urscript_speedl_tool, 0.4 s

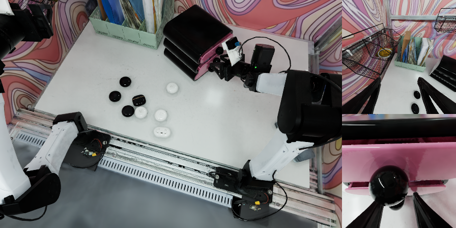R 194 607 489, -61 42 67, 75 2 66, 53. L -330 309 401, 4 27 96, 100 0 -4, 72. Camera 696, 0 92 39, 100 0 0

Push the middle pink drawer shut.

speedl(in_tool([0.000, 0.000, 0.001, 0.00, -0.01, 0.01]), a=5) # right
rq_move(110) # right
speedl(in_tool([0.000, 0.000, 0.000, 0.00, 0.00, 0.00]), a=5) # left
rq_move(63) # left
